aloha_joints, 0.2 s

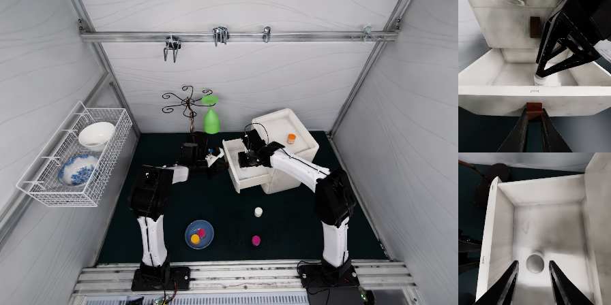R joints 35 115 97 -37 6 21, 439 -19 148, 52 23 -82, 24 -96 -12, 44. L joints -12 116 66 14 58 32, 431 71 118, 24 -92 -31, -97 -26 1, 16. Camera -130 65 879, 64 -1 -76, -2 -100 0
[-0.218, 2.022, 1.145, 0.248, 1.020, 0.551, 0.18, 0.609, 2.012, 1.702, -0.652, 0.104, 0.367, 0.49]

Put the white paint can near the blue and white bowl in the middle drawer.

[-0.218, 2.027, 1.148, 0.242, 1.011, 0.550, 0.13, 0.673, 1.856, 1.671, -0.779, 0.136, 0.403, 0.48]
